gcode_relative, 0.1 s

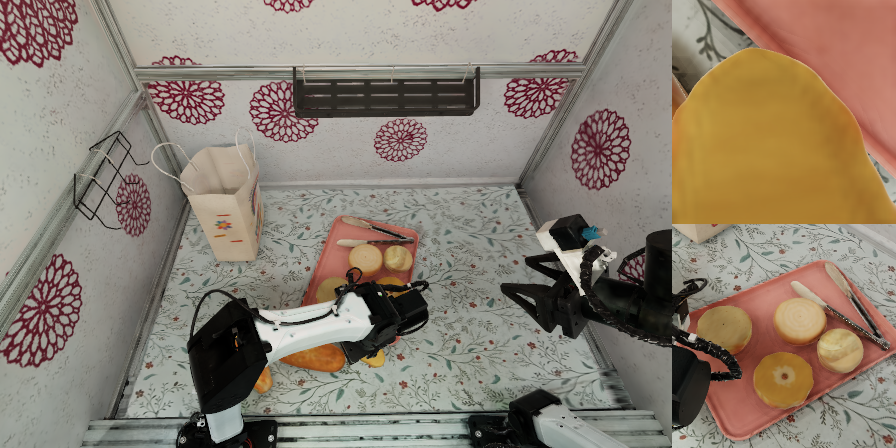R 134 -199 428, 66 54 -52, 66 -75 5, 59. L 170 19 102, 23 6 -97, 44 -90 5, 58. Camera -136 78 881, 64 -1 -77, -2 -100 -1

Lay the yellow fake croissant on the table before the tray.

T1 G91 G1 X0.0 Y0.0 Z0.0 A0.0 B0.0 C0.0 S59.8
T2 G91 G1 X-5.2 Y-7.4 Z-4.9 A0.1 B0.1 C0.0 S52.3
